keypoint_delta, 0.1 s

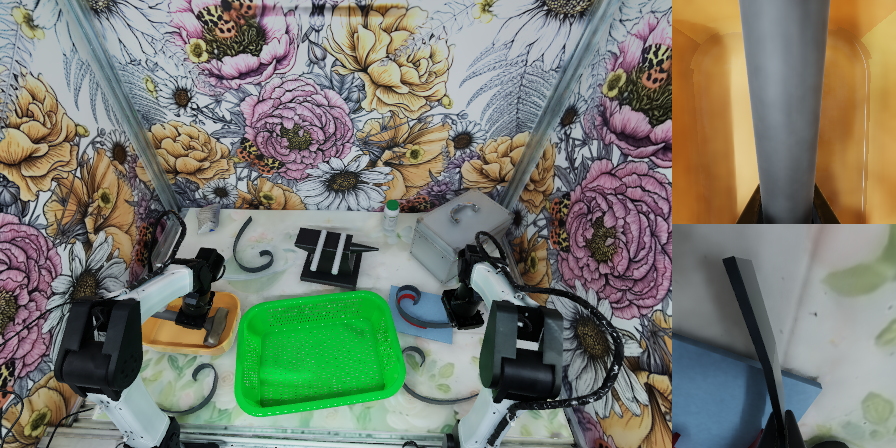R 303 826 417, -2 100 -1, 16 0 -99, 4. L -382 835 430, -34 94 3, 9 0 100, 26. Camera 877, 0 73 68, 100 1 0

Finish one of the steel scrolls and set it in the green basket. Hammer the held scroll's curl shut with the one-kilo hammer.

R499500501503501494501501502 L501502501499501475504501527
